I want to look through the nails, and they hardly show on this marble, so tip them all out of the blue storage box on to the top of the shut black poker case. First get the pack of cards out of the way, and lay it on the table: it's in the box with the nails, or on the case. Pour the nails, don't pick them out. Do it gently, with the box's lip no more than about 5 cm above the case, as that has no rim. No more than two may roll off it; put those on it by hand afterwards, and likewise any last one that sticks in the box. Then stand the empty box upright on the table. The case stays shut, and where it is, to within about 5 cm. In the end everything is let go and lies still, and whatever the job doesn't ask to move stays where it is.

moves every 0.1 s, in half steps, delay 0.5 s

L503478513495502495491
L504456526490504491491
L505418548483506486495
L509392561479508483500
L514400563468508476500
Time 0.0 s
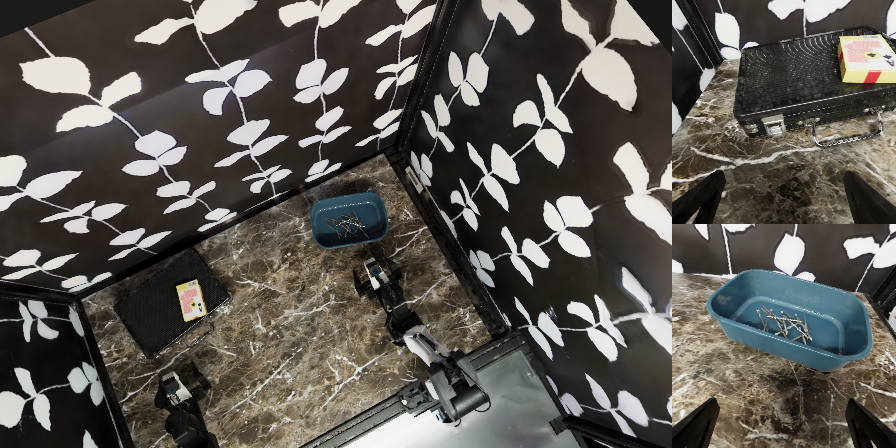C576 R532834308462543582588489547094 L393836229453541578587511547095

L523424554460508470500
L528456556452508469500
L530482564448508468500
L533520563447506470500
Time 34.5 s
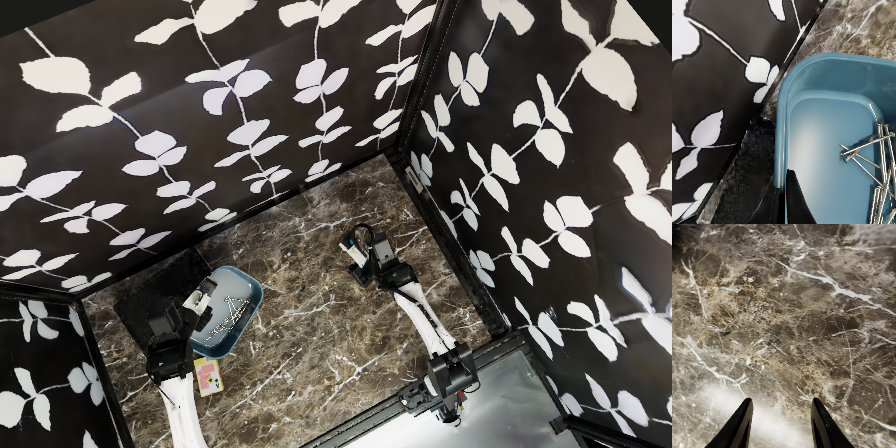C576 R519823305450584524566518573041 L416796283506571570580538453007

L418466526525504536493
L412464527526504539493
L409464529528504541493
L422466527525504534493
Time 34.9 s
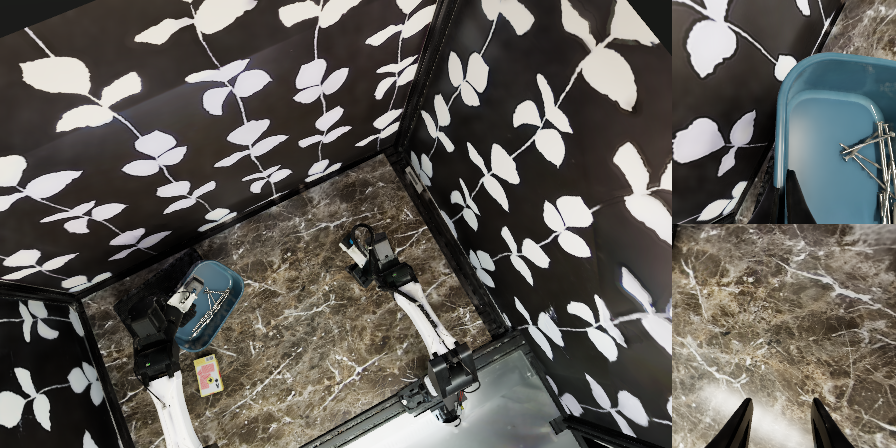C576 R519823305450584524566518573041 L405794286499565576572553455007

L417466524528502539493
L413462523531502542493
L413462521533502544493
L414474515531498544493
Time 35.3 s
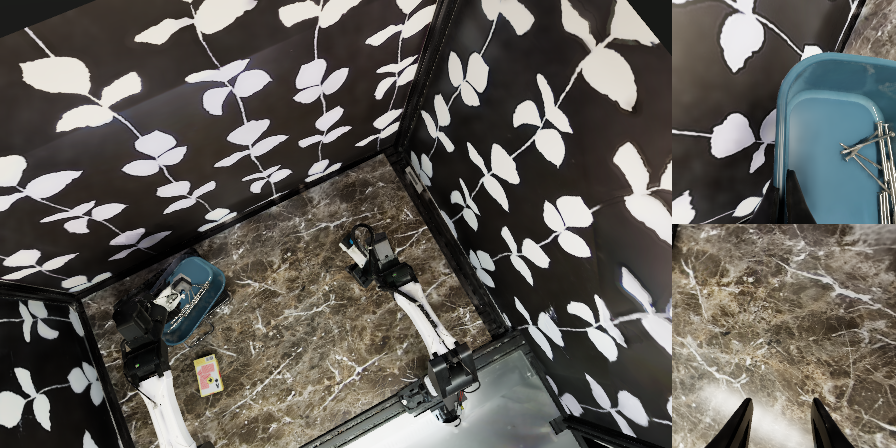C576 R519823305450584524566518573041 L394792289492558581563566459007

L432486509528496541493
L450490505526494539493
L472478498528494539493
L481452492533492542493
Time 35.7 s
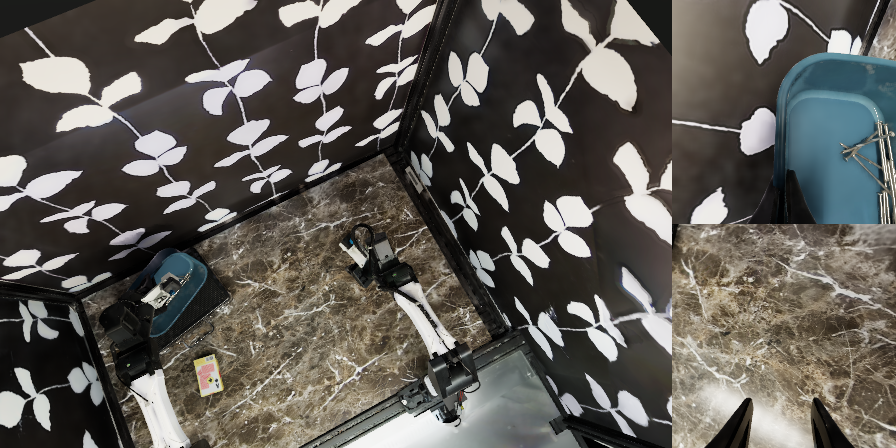C576 R519823305450584524566518573041 L383789292487547587552578465007

L489422483538490548493
L497402479540490550493
L499406477538490548493
L503410478539490546493
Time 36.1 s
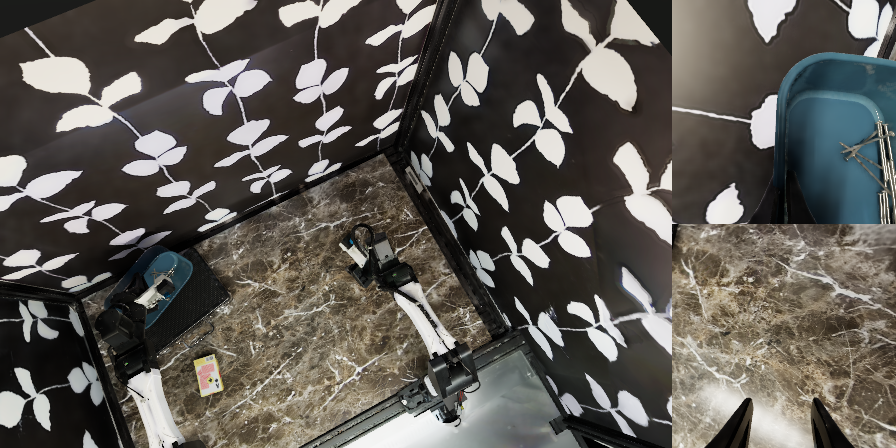C576 R519823305450584524566518573041 L376796294482539590541586471007

L507412479537492543493
L505416477535490543493
L506420475534490541493
L506422473532490540493
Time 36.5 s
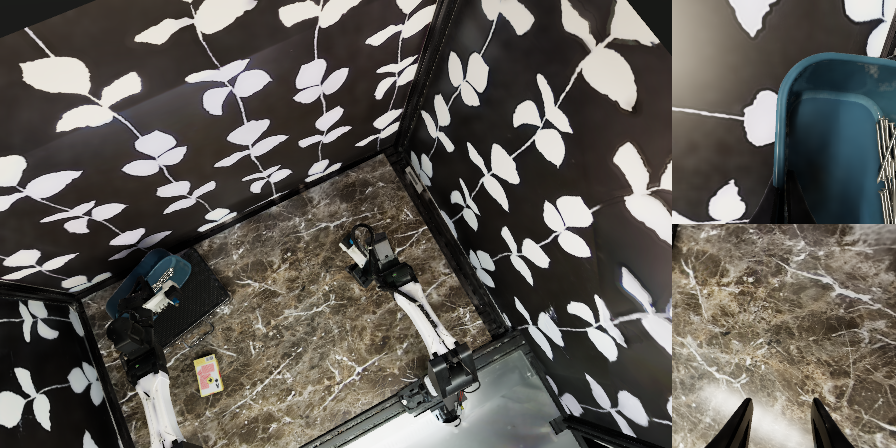C576 R519823305450584524566518573041 L376800292478530593529593478007

L509424471532490538493
L509424469532488538493
L512428466532488538493
L514428466530488538493
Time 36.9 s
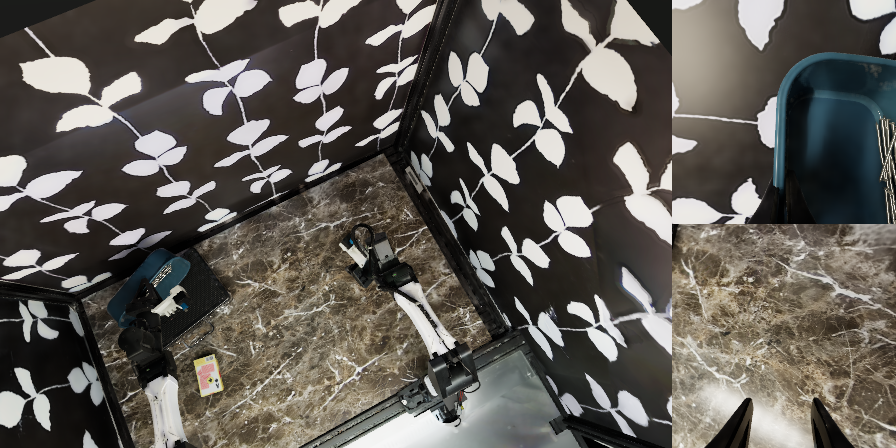C576 R519823305450584524566518573041 L379799290476517596517598487007

L514428464530488538493
L515428462531488536493
L515428460533488536493
L515426460532488538493
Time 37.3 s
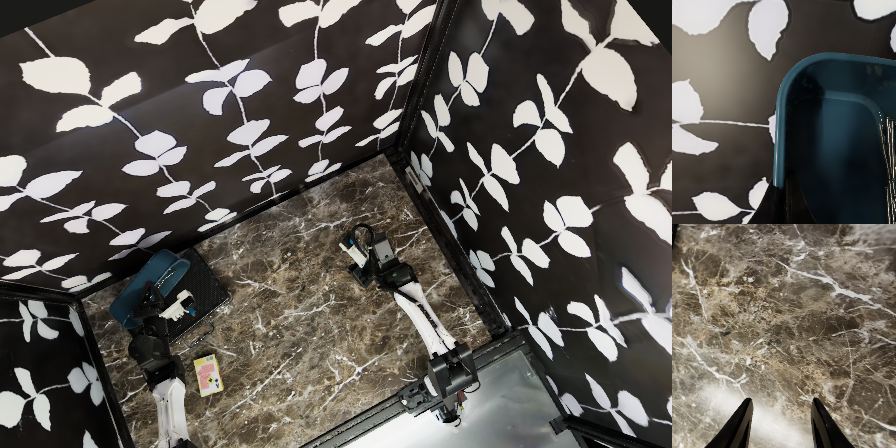C576 R519823305450584524566518573041 L383799288476506597505600495007

L515428462533488536493
L512428464533488534493
L508430467530488529493
L503444470525488524493
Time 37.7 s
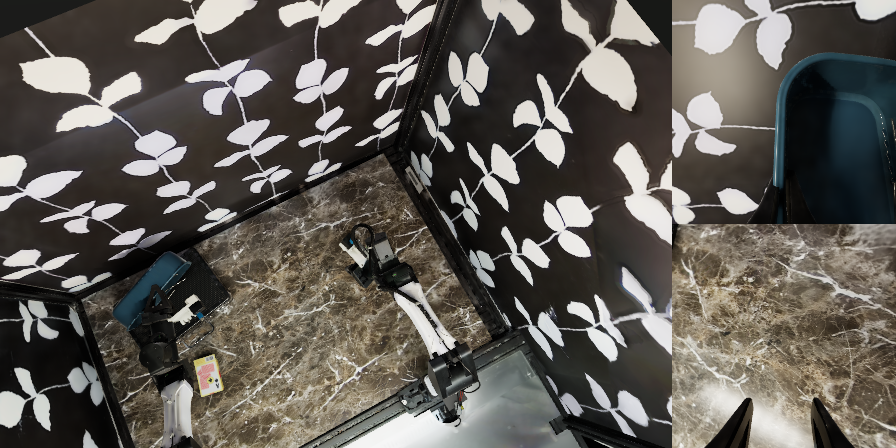C576 R519823305450584524566518573042 L387799286476497597494600502007

L500462473517488516493
L499476477512488511493
L501486480508490508493
L496482481509490506493
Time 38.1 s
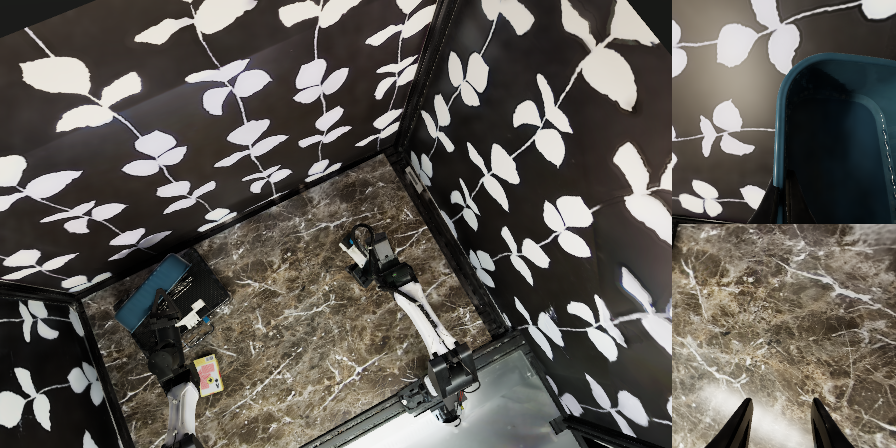C576 R519823305450584524566518573042 L391797284478486597482598510007

L492480482509488506493
L489476483509488506493
L489476483509488506493
L489478483509488506493
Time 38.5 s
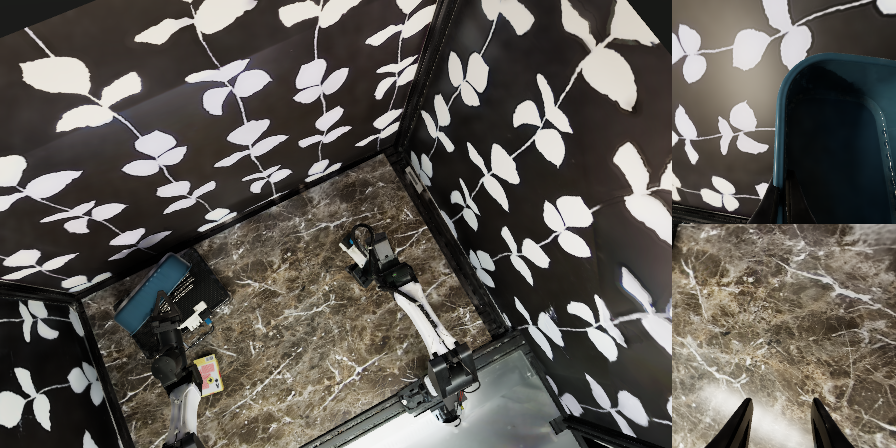C576 R519823305450584524566518573042 L392795282479481596477596514007

L489478483509488506493
L491478486507490504493
L494478490505494503493
L497480493505496503493
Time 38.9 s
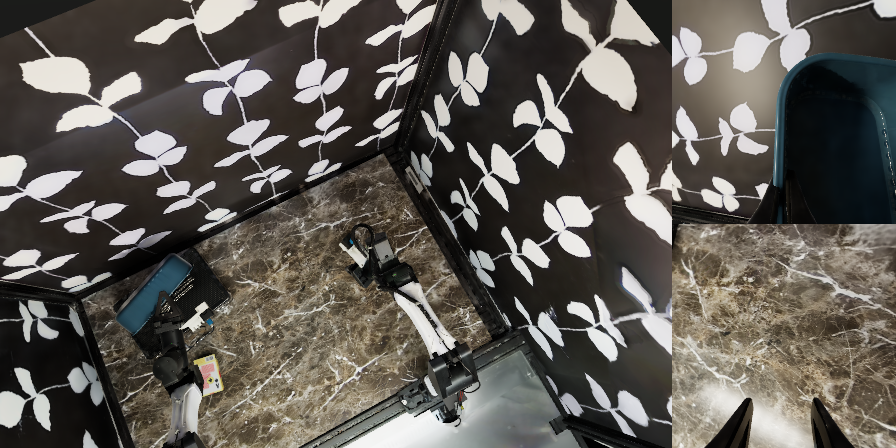C576 R519823305450584524566518573042 L393795282479481596477596514007

L499480494
L501484496
L502490498
L502496500
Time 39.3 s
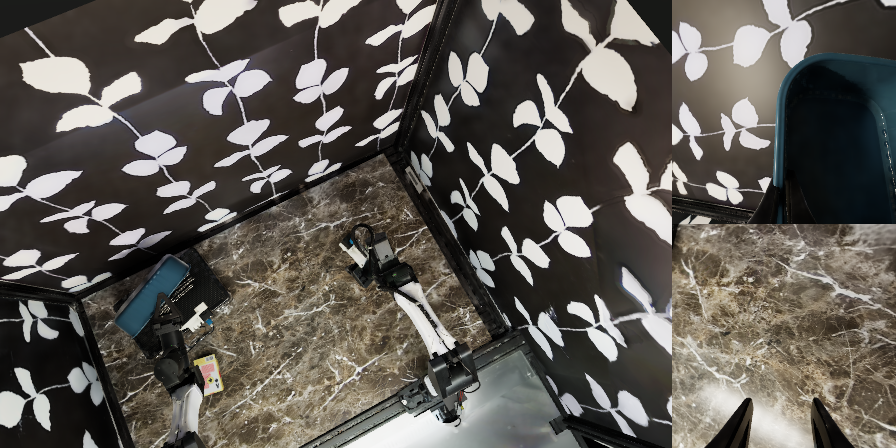C576 R519823305450584524566518573042 L392795281476479595475596515007

hold
L502504502
L502504502
L487494511497502495493
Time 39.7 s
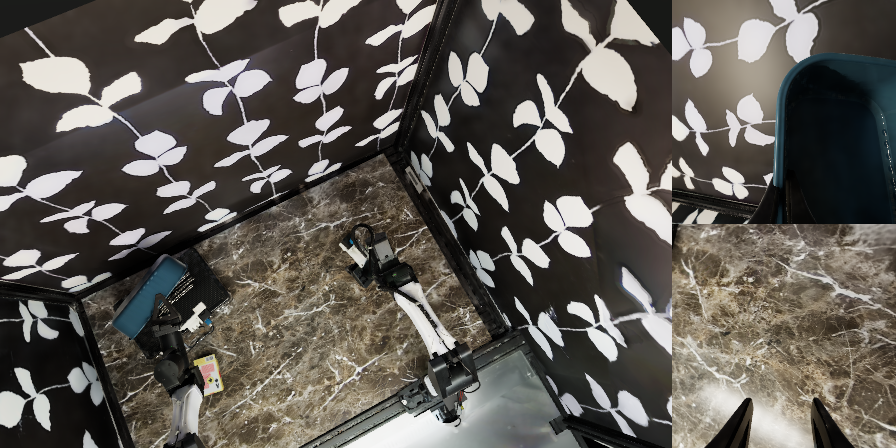C576 R519823305450584524566518573042 L391793280475476594473595517007

L474484523495500493493
L487476522488500481493
L506472518482498471493
L525484506474498461493
L538490503473496457493
L542504503470496452493
L536518502468494450493
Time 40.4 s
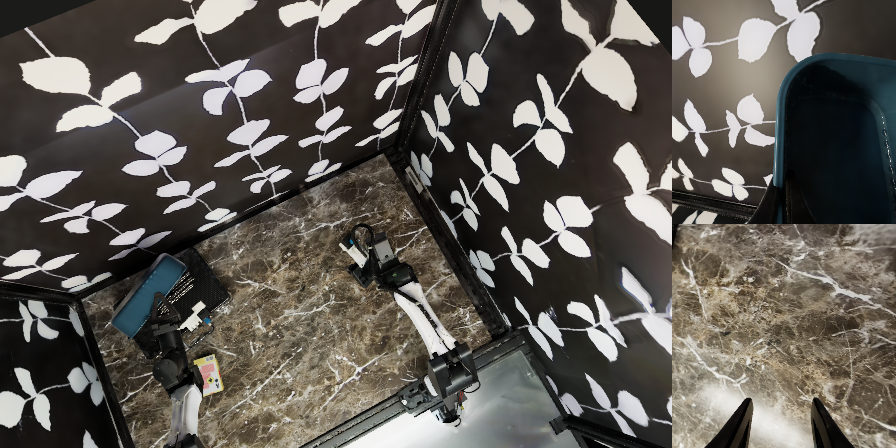C576 R519823305450584524566518573042 L391791281474477594474595516007

L531528501466492449493
L531528497466490449493
L534526493466490451493
L537524492468490452493
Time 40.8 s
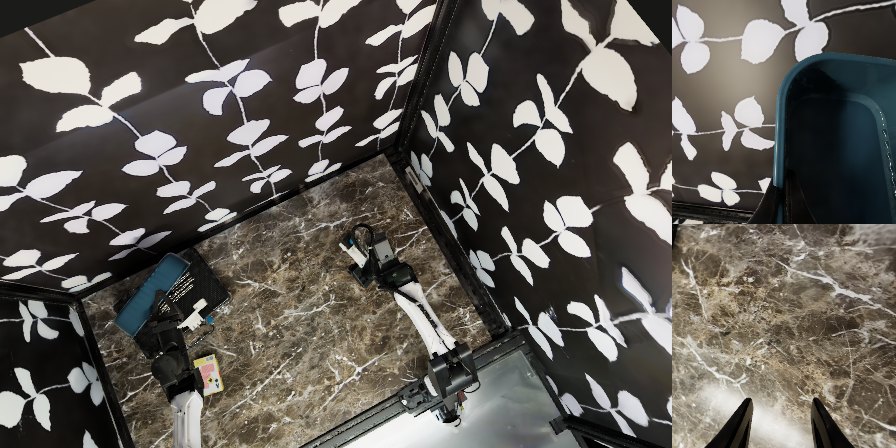C576 R519823305450584524566518573042 L396785281472489595488599508007

L537524490468490450493
L539526490468490450493
L541528489468490450493
L544528485470490450493
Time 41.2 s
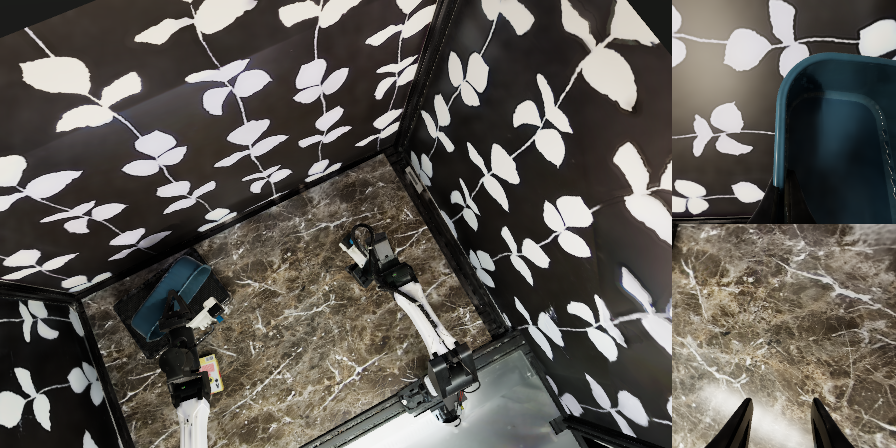C576 R519823305450584524566518573042 L404786281470509595509599494007

L545528484470490450493
L545530484470490450493
L545532484470490450493
L546538486468492450493
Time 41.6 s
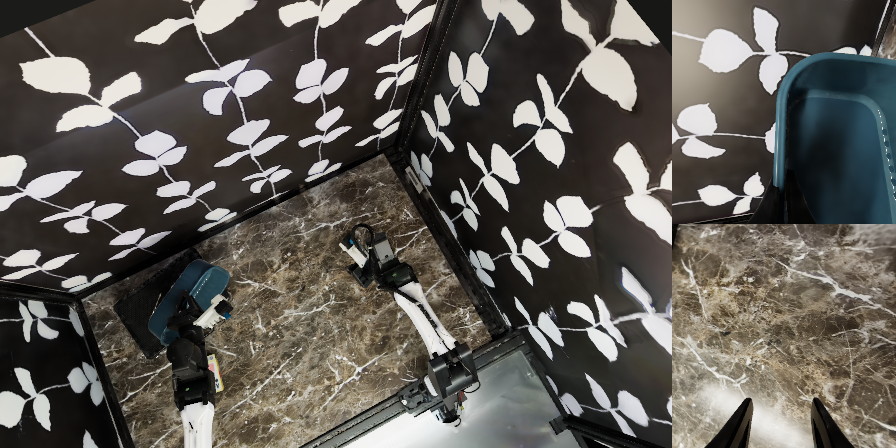C576 R519823305450584524566518573042 L411787281472528592530593481007

L548554486466492449493
L552570489465494447493
L558586491461494444493
L560592489459496444493
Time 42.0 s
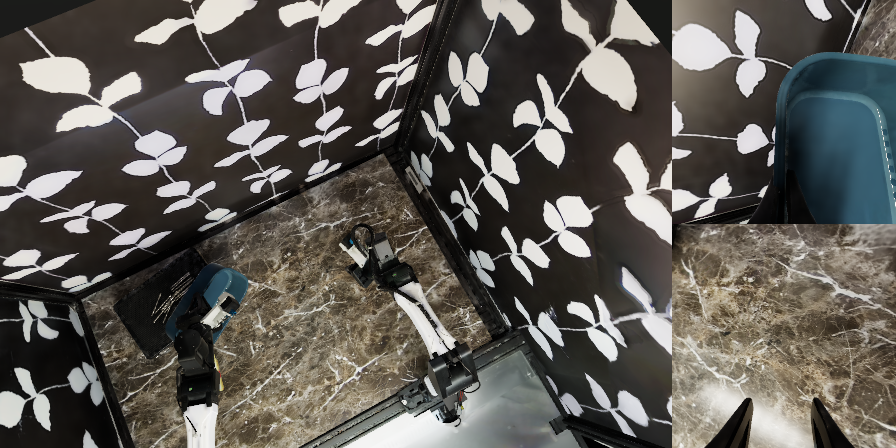C576 R519823305450584524566518573042 L419788279477543587550582473007

L564588488462496442493
L565584484464494443493
L569582487464494441493
L570582489465494439493
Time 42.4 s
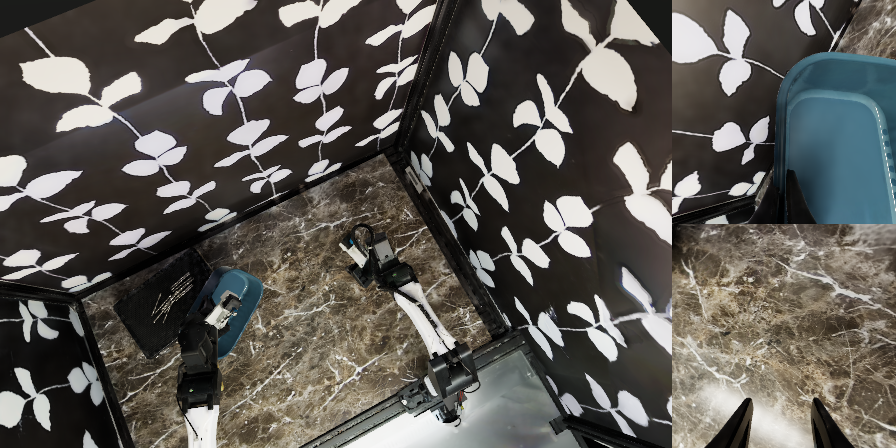C576 R519823305450584524566518573042 L426788278484554582567568468007

L572582492467496437493
L572582492469496438493
L573582494471496438493
L575588496471498440493
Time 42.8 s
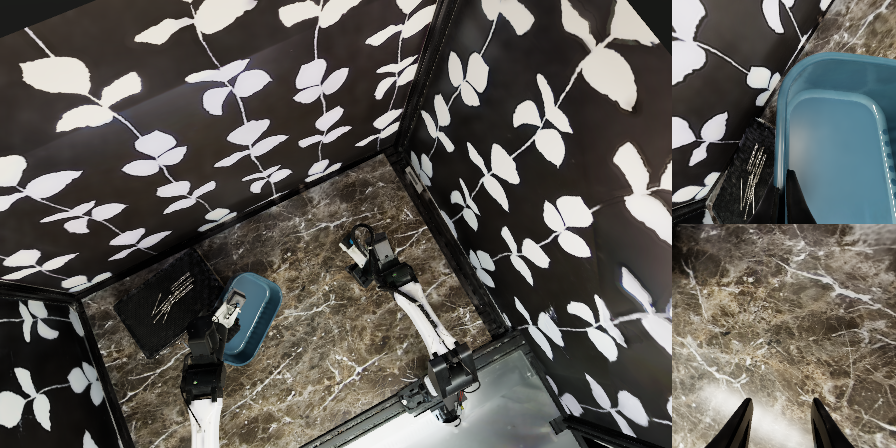C576 R519823305450584524566518573042 L434796276497567574581545463007

L571608496470498444493
L565622494471500448493
L546600494476500462493
L532596495480500473493
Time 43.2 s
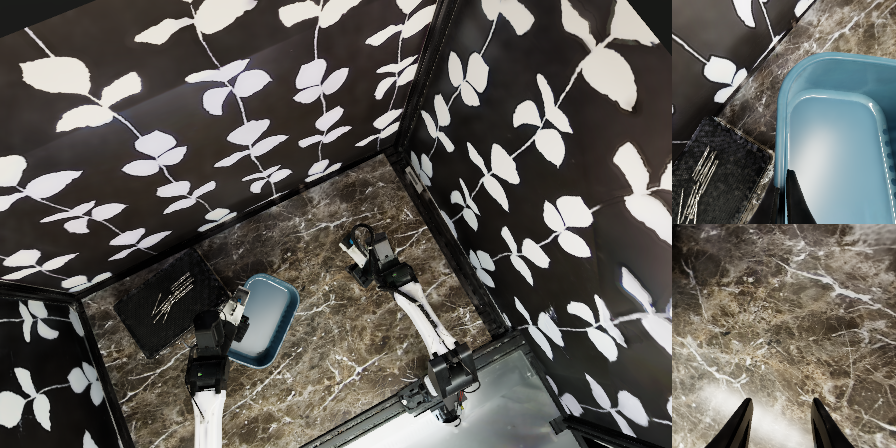C576 R519823305450584524566518573042 L443802276513572568590520462007

L523596497484500480493
L520606494485502484493
L518600492483502486493
L516594491484502488493
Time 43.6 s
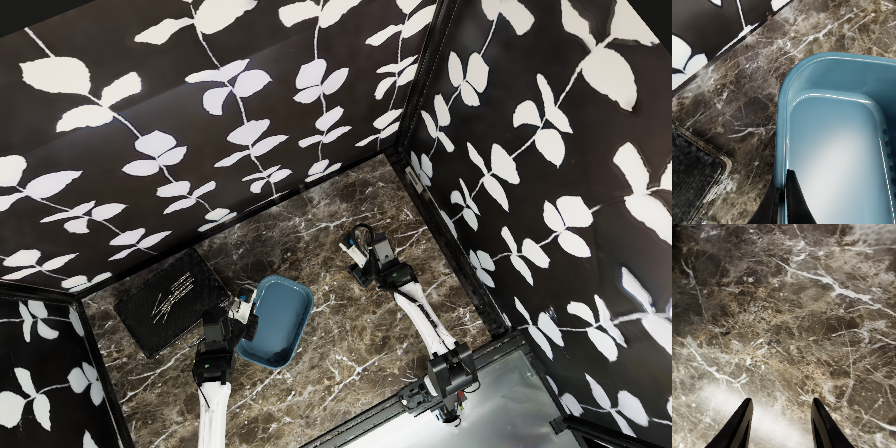C576 R519823305450584524566518573042 L451813275528574561593496462007

L514578493488502489493
L514574493488502489493
L514574491486504491493
L512570491486504491493
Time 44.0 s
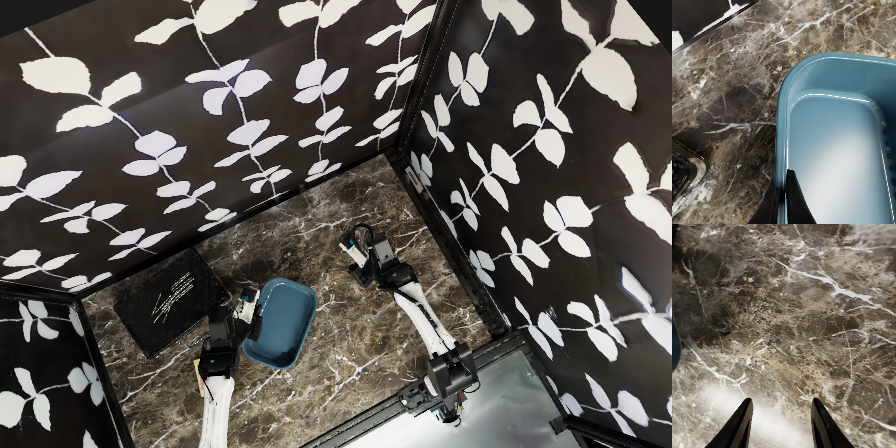C576 R519823305450584524566518573042 L453823274532574559592489464007

L513566489486504491493
L513564487486504491493
L514564485486504491493
L512566484486502491493
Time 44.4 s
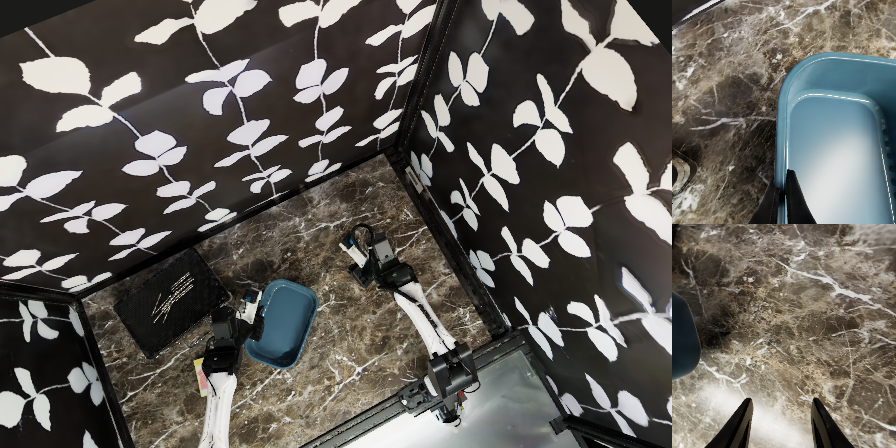C576 R519823305450584524566518573042 L453830274532574559592488464007

L512564484484502490493
L512558484484502490493
L511552486486502491493
L512548484486502491493
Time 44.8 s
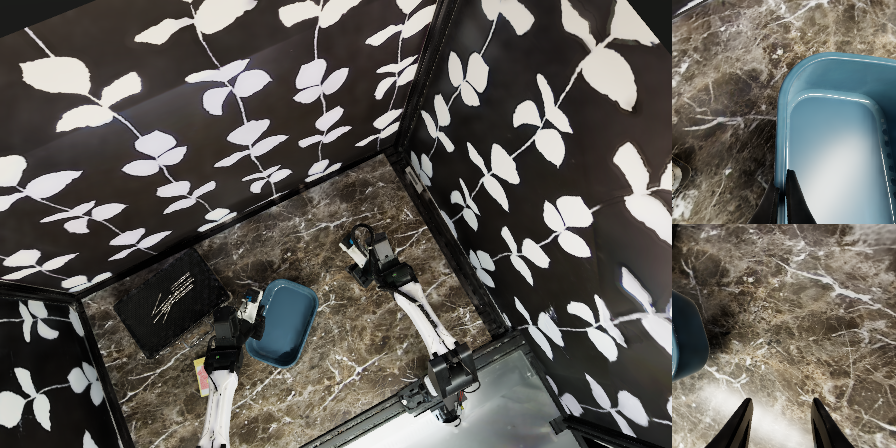C576 R519823305450584524566518573042 L453834275532574559592488464007

L512548484484504490493
L512546484484504490493
L512546484484502490493
L509538486485502493493
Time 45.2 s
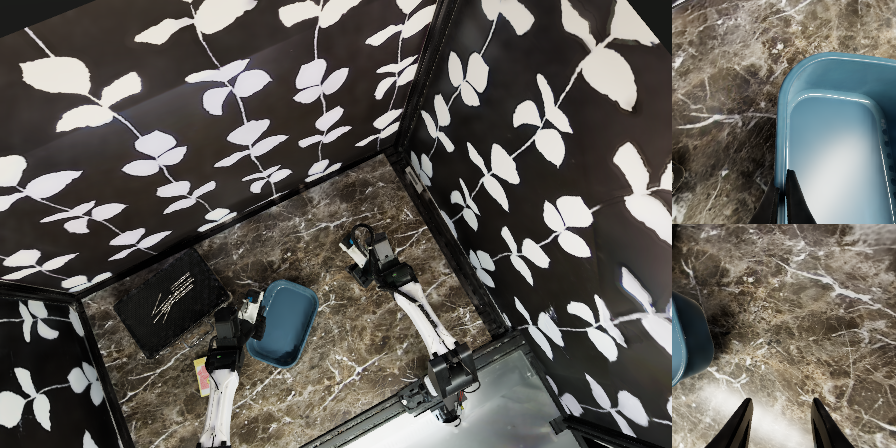C576 R519823305450584524566518573042 L453836275533574559592488464007

L507522487489500493493
L504508491495500497493
L501502496
hold
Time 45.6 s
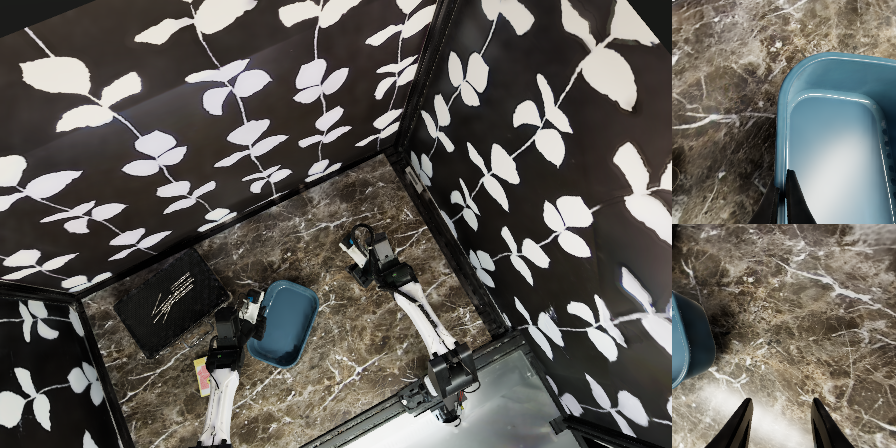C576 R519823305450584524566518573042 L454838274534574558592487463007

hold
hold
hold
L500500500500500500535
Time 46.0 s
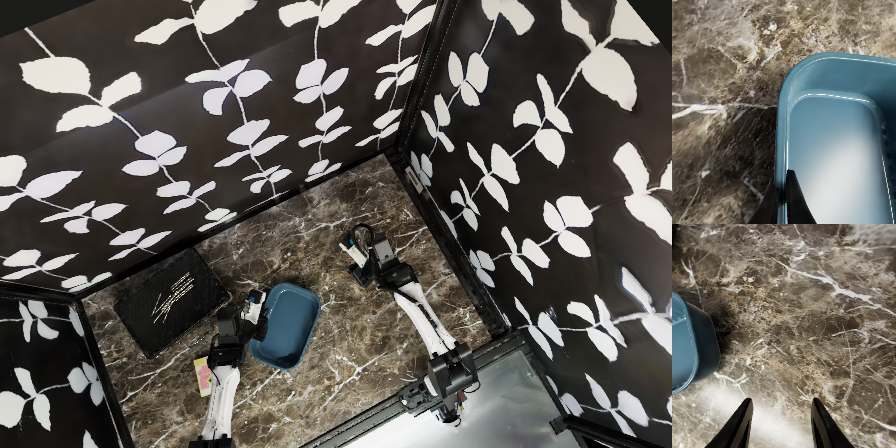C576 R519823305450584524566518573042 L455842273536576554591482463007

L500500500500500500535
L498500500500500502525
hold
hold
L496502501
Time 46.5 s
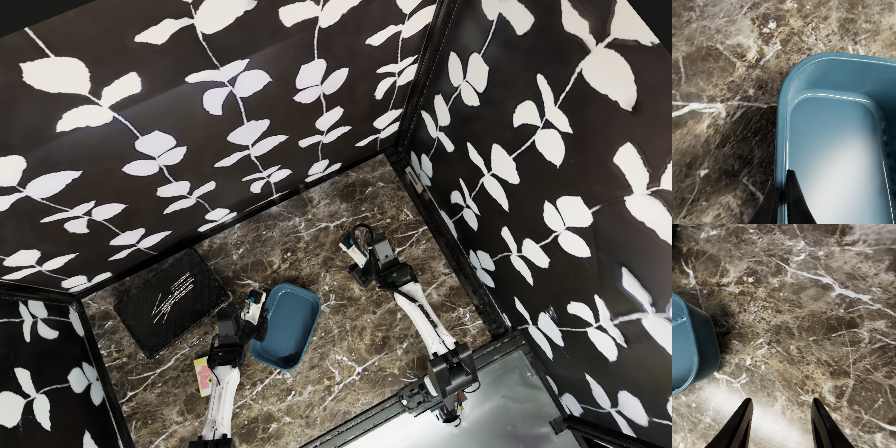C576 R520823305450584524566518573042 L455842273537576553591482464012

hold
L493476503
L489452504
L479418501502500500500
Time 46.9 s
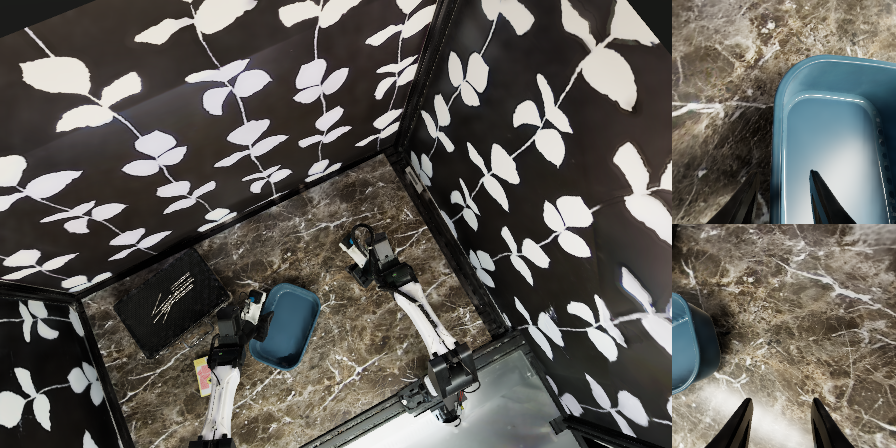C576 R520823305450584524566518573042 L455842273537576553591481464042

L474394496
L460388468
L451388444
L466416449
L485450466
L503486478498506498500
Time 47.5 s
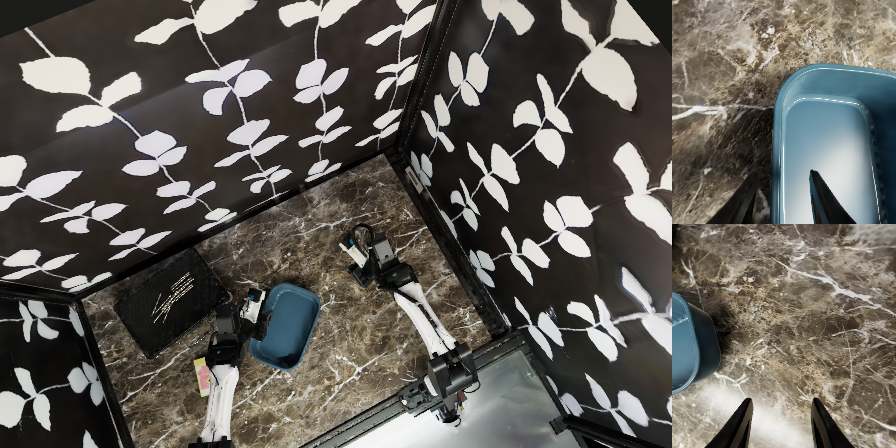C576 R520823305450584524566518573042 L455838273537577552591480464042

L507500485497506497500
L507498489
L506496491
L505496495
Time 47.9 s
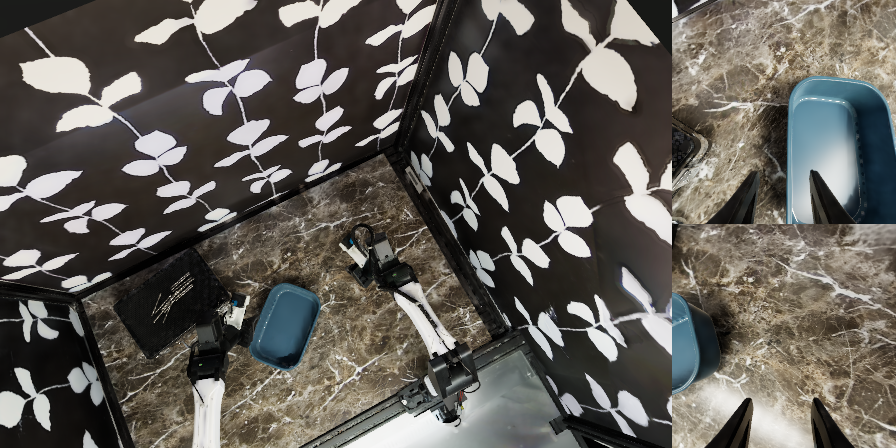C576 R519823305450584524566518573042 L447823269535576555592482466042

L503494497
L503496497
L500496498
L500496498
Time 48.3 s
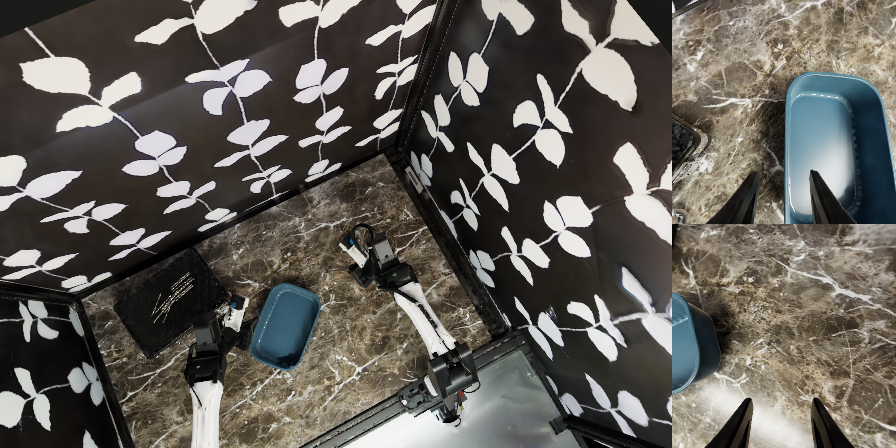C576 R519823305450584524566518573042 L447822267537576553591481464042

L500492500
L500492500
L500492500
L500496500
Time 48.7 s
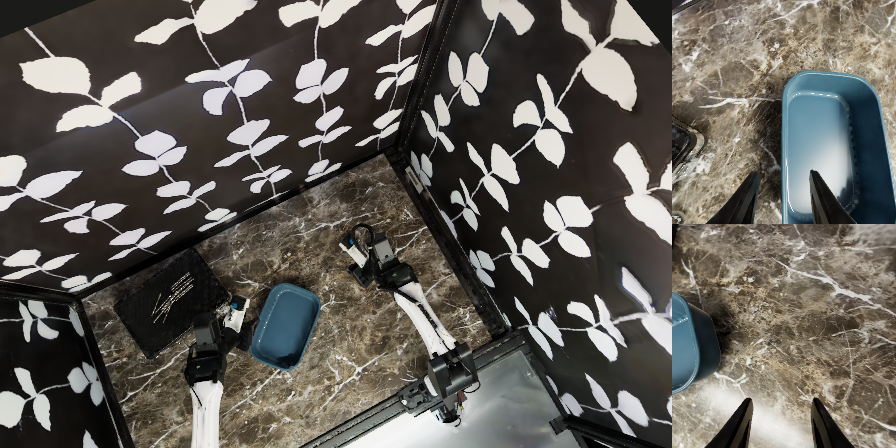C576 R519823305450584524566518573042 L448823267538576552591480463042

hold
hold
hold
hold
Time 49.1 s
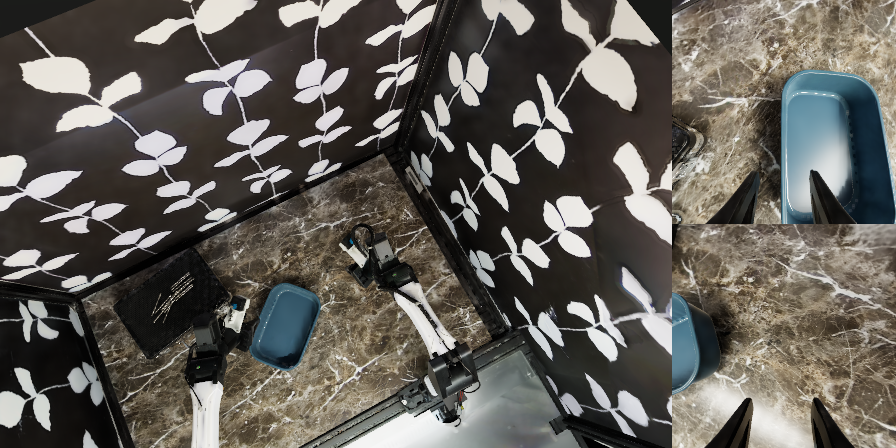C576 R519823305450584524566518573042 L448822266538576553591480463042

hold
hold
hold
hold
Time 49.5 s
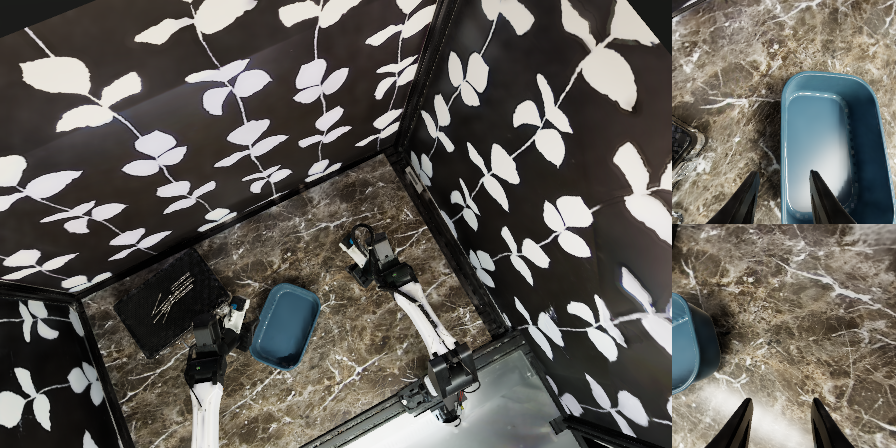C576 R519823305450584524566518573042 L448822266538576553591481463042

hold
hold
hold
hold
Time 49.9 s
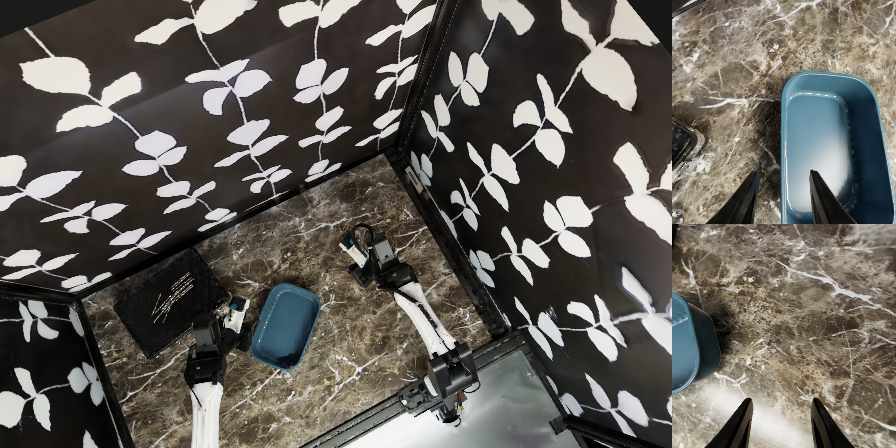C576 R520823305450584524566518573042 L448822266538576553591481463042

hold
hold
hold
hold
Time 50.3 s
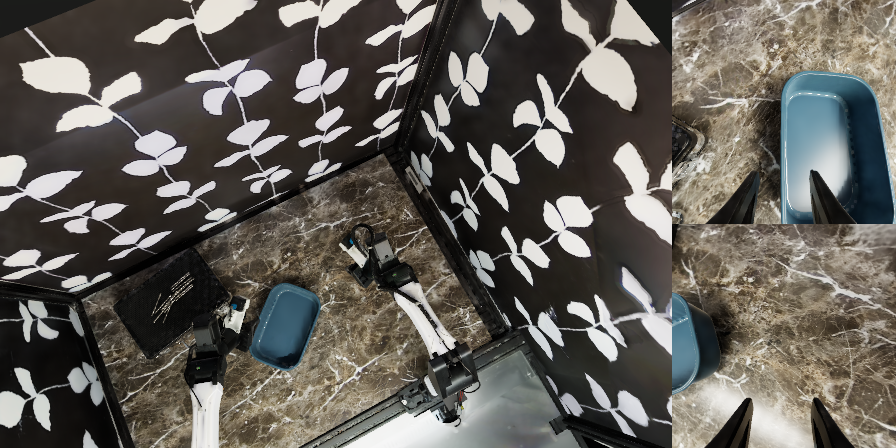C576 R520823305450584524566518573042 L448822266538576553591481463042

done
